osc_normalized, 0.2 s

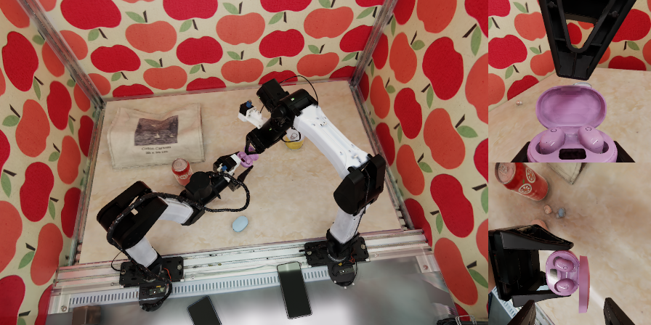R 296 -62 221, 3 49 -87, 62 -69 -36, 56. L 285 -25 155, 62 -79 -3, -78 -60 -18, 59. Camera -164 3 977, 48 -3 -88, -10 -99 -2

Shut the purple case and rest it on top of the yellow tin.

[0.003, 0.014, -0.043, 0.064, 0.018, 0.008, -0.22, 0.000, 0.000, 0.000, 0.000, 0.000, 0.000, 0.02]
